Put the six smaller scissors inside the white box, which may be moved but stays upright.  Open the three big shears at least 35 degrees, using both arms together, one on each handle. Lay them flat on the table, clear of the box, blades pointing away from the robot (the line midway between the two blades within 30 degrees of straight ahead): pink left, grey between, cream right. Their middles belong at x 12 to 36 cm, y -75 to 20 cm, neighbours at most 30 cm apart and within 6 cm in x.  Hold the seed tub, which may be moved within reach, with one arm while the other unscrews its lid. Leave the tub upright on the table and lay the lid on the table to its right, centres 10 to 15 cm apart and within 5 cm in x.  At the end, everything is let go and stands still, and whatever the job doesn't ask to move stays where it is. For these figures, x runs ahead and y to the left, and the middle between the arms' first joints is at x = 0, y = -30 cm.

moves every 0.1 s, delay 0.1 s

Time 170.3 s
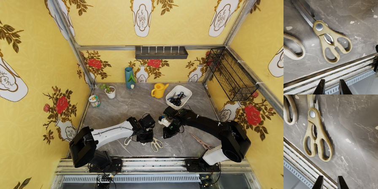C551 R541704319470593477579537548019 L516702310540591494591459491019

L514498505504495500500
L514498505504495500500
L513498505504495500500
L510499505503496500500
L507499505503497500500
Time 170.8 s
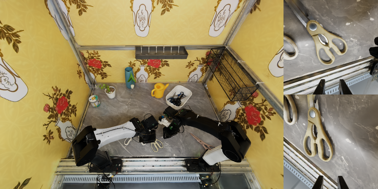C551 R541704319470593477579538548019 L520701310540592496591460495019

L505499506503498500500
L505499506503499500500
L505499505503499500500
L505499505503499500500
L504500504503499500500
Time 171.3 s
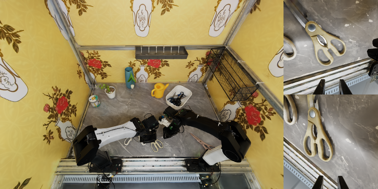C551 R541704319470593477579538548019 L520701310540592497592460496019

L503500503
L502500502
hold
hold
hold
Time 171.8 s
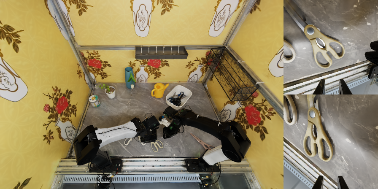C551 R541704319470593477579538548019 L521701311540592500592460496019

hold
R497514496500499499500
R494525493
R492528493500498499500
R489526497
R487520503503499502500
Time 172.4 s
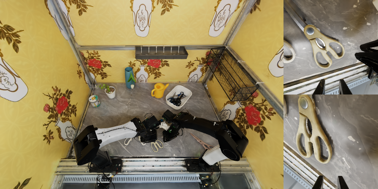C551 R541711314473593474580537548019 L521701311540592500592460495019

R488518503504500503500
R490513504503500502500
R491511504503500502500
R491509504503500502500
R492510503503500501500
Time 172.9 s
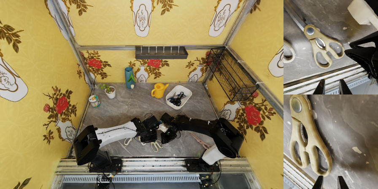C551 R538717314472593475579537548019 L521701311540592500592460495019

R493510502
R493510502
R494510502
R495508502
R495507503
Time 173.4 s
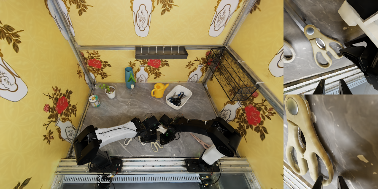C551 R537720313472593475579537548019 L521701311540592500592460495019

R496505504
R497504503
R498503503
R498503503
R498503503
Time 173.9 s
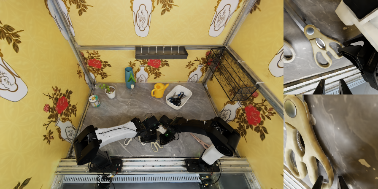C551 R536721313471593475579537548019 L521701311540592500592460495019

R498503503
R498502502
R499501502
R498501502
R498501502
R498501502
R498501501
R498501501
R498501501
R498501502
R498501501
R498501501
R498501501501499501482
R498501501501499501482
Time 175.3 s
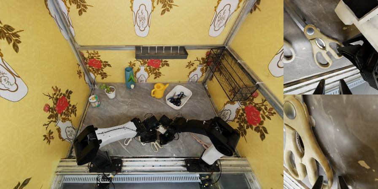C551 R536721314471593476579537548014 L521701311540592500592460495019

R499501501500500500492
R499500501500500501493
R499500501500500501493
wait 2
R499491501
R499482501
R500466501
R499450501
R497454502
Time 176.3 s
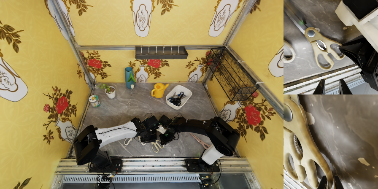C551 R536719313473593475580536548008 L521701311540592500592460495019

R498467501
R503484497
R504490496
R502490499
R500490500
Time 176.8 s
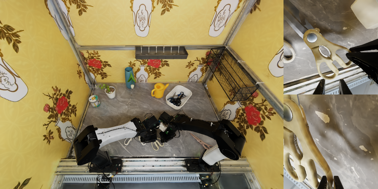C551 R536712314472593476579536549008 L521701311540592500592460495019

R499490501
R497490502
R497492502
R498496501
hold
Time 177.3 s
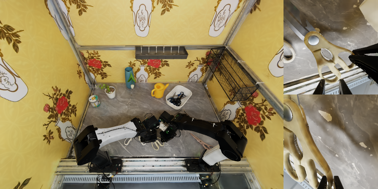C551 R536709314471593477579537549008 L521701311540592500592460495019

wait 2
R504501499500506500493
R510502498500512500493
R516503497500519500493
R522506497499524499493
R523508499499527498493
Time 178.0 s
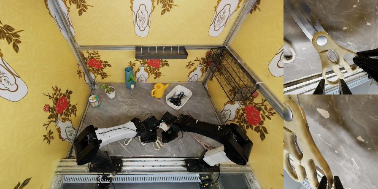C551 R538708313468593480582538542008 L521701311540592500592460495019

R522509501499528498493
R522511502500529498493
R522512503500529498493
R519519504500526498493
R515523505500522498493
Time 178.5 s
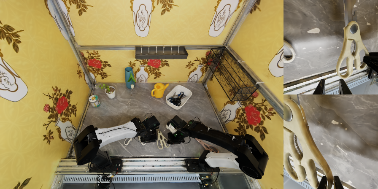C551 R547709311463592489591538515008 L521701311540592500592460495019

R511522506501517498493
R506520507502512499493
R503516509503508500493
R501516508503506500493
R502516507502505499493
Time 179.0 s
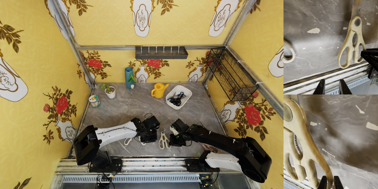C551 R550715311462592493593538502008 L521701311540592500592460495019

R503517506502504498493
R503518504501503498493
R504516504501503498493
R504514504501503498493
R504513504501503498493
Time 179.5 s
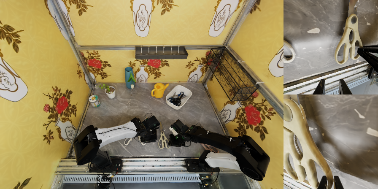C551 R550718312462592494592538501008 L521701311540592500592460495019

R504512503501503498493
R505512502500503497493
R505511502500503497493
R505510502500503497493
R505509502501503498493
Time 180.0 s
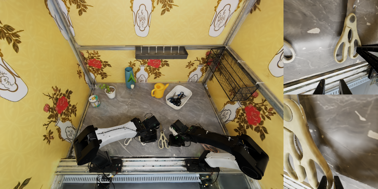C551 R549719312462592495592538501008 L521701311540592500592460495019

R505509503501503498493
R505508502501503498493
R503505502
R501502502
hold
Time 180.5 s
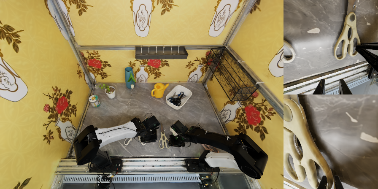C551 R551721312463593496593537499008 L521701311540592500592460495019

hold
hold
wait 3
L508512501
L516525501500499500500
L520530502
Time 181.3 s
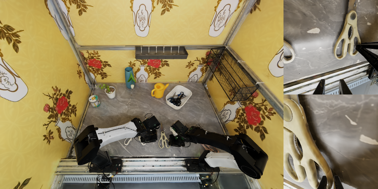C551 R551721313463593497593537499008 L522703311539592499592461495019

L521532503501498498500
L518529505502497498500
L516527505502497498500
L513522504502497498500
L510519504502498498500
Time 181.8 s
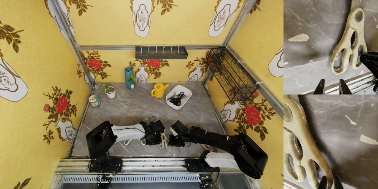C551 R551721313463593497593537499008 L529714311538592499592462496019

L507516503502498498500
L504513502
L502513501
L502512501
L500511501
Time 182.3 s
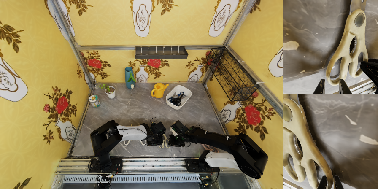C551 R551721313463593497593537499008 L532718311540591500591460497019

L499512501
L500512501
L499512501
L498512500
L498510500
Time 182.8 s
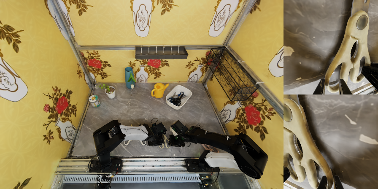C551 R551721313463593497593537499008 L534721312541591500591459497019

L498509500
L498508500
L497507500
L497506500
L497506500
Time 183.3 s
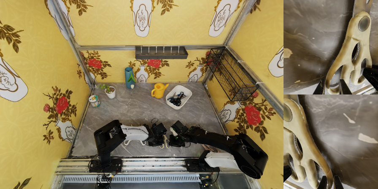C551 R551721313464593497593536499008 L534721312541591500591459497019

L497506500
L497505500
L498504500
L499502500
hold
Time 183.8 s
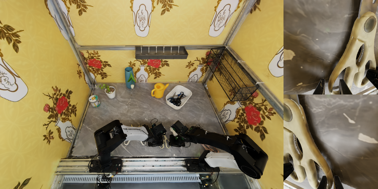C551 R551721313464593497593536499008 L533723312540591501591460497019

hold
hold
L499501500499500501482
L499501500499500501482
L500500500500500500492
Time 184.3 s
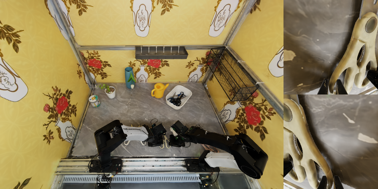C551 R551721313464593496593536499008 L533723312540592502592460497009

L500499500499500500492
L500499500499500500492
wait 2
R500499501500499500493 L499499500500501500492
R500498501500498500493 L498498500500503500492
R502498502500496501493 L497497501500505500492
R503497503500494500493 L496496501500506500492
R504496504500492500493 L493495503499508500492
R505495504500491500493 L491494504499509501493
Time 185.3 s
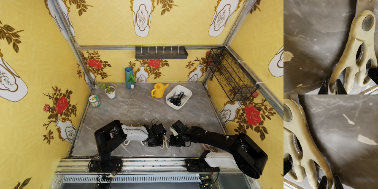C551 R551721313463593495593537501008 L533723312540592500591460493009

R506495506500489500493 L490494506499511500493
R507495506500487499493 L489494505499513500493
R508496506500485499493 L488495506499515500493
R510496505500483499493 L487496506499517500493
R511497505500482499493 L487496506499518500493
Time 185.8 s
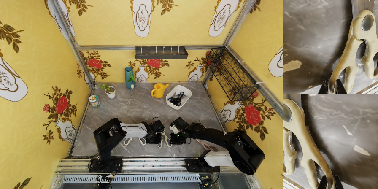C551 R553721315464593491592537513008 L530722314540592495590460480009

R511498504500482499493 L488497505498518500493
R510498502499484499493 L490498503498516500493
R509498501499484499493 L491498503498515500493
R508498501499484499493 L491498503498515500493
R508498502499484499493 L491498504498515500493
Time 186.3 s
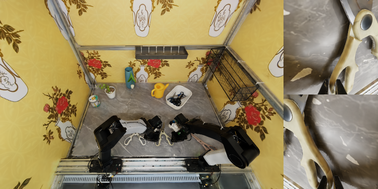C551 R556721318465593486588538528008 L527722317538592488584460464009

R507498501499486499493 L492498503498513500493
R506497499499489499493 L494498501498509500493
R504497497499492499493 L496497499498506499493
R503497496498494499493 L498497499498503499493
R502497497498495499493 L499497500
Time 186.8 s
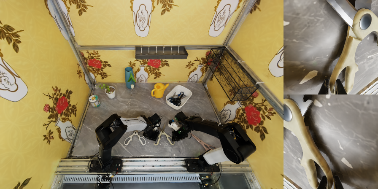C551 R557721319467593482585537537008 L525722319536592483579461454008

R502497497498496499493 L499497501
R502497497499497499493 L500497501
R502498497 L500498501
R501499498 L500498501
hold
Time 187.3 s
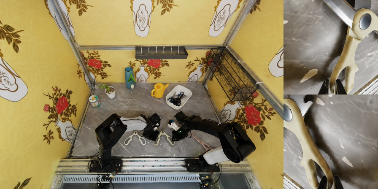C551 R558720319468593481584537538008 L525722318536592481578460452008

hold
hold
hold
R500500500500499500514 L500500501500499500514
R500500499500499500511 L500500501500499500511
R500500500500500500509 L500500501500499500509
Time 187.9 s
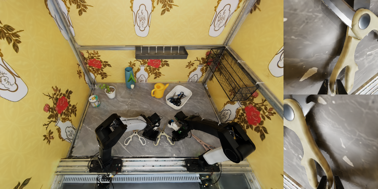C551 R558720319468593481583537541014 L524721318536591480579459454014

L502500499
L503500497501503500500
L503500497501503500500
R500495500 L503494499
R500489500 L502489499
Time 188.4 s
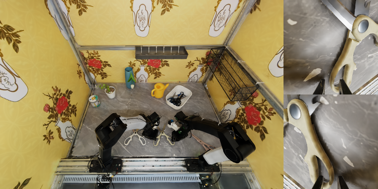C551 R558720319468593481583537542019 L524721319536591480580459456019

R499484501 L502484499
R499481501 L501481499
R501474501 L497470500
R505468499 L494458501
R517469499498500499500 L480458502502499498500
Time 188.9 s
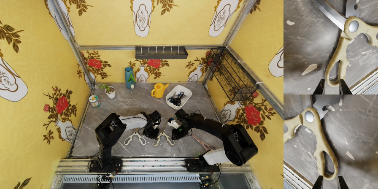C551 R557713321467593482583537541019 L525716319534592479580460456019

R529474499498499499500 L466464501503498498500
R538481496497496498500 L453475501501496500500
R542489494496493498500 L447488498500496502500
R543494494497491499500 L447495496499496502500
R545498495498490499500 L448498495500497501500
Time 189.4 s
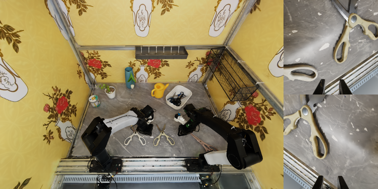C551 R568704323467593482584538539019 L513705322537591484582459461019

R533500494499490499500 L462497495
R533500494499489499500 L464496496501499499500
R536501495498489499500 L462497496501499499500
R544501496498490498500 L453498497500497499500
R534502495498490498500 L463498495
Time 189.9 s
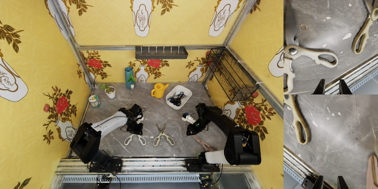C551 R583703324467593481582538543019 L497704323539591487585459467019

R533501491498489499500 L464498494500500500500
R535501489497489499500 L462499492500500500500
R542501489496490499500 L455499493500498499500
R533501489496491499500 L464498492
R532501486496489500500 L466498491500501499500
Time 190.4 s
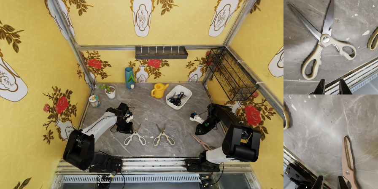C551 R598704324470593481580536548019 L481703325540591490588459475019

R533500482496489500500 L464499491500501499500
R540500480496490501500 L456500491500499499500
R530500482496491501500 L466500490
R529500480496490501500 L468499488500502500500
R530500477495489501500 L466499487500501500500
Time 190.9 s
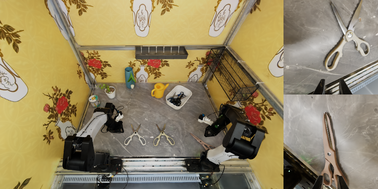C551 R612704321472594480577534553019 L467702326541591494589459480019

R535500475495490501500 L457499488499499500500
R527500478495491502500 L467499488
R526500477495490502500 L468499486500502500500
R527499476495490503500 L465498486500502501500
R533499473495491503500 L457498487499500501500
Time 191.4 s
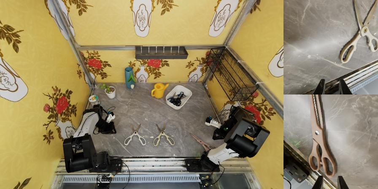C551 R625704316475594478574533559019 L453702324542591497590458486019

R524500477494492503500 L468498489
R510500482494492503500 L470498485499503501500
R499500487494494504500 L469497479499502500500
R495499489495496504500 L463497477499500500500
R495499490495497504500 L471497480
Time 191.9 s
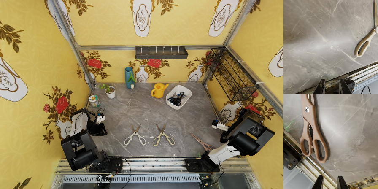C551 R634704312477594477572533562019 L437702321542591500590458493019

R494499491495497504500 L480497479499504500500
R494499491495498503500 L485497478499504500500
R495499492495499503500 L486497478
R497500494497499502500 L488497480498502500500
R498500496 L492497483498503499500
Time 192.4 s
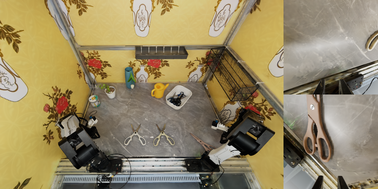C551 R633704310475593473570536562019 L427701316542591502591459495019

L494497484498503499500
L496498485498503499500
L496497486498502499500
L496497487
L496497487
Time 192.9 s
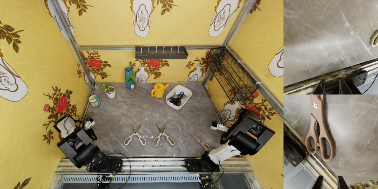C551 R633704310474593472569538562019 L424701313541591502591459496019

L499498489498502499500
L502498490498502499500
L504497492498502498500
L504497492498502498500
L504497492498502498500
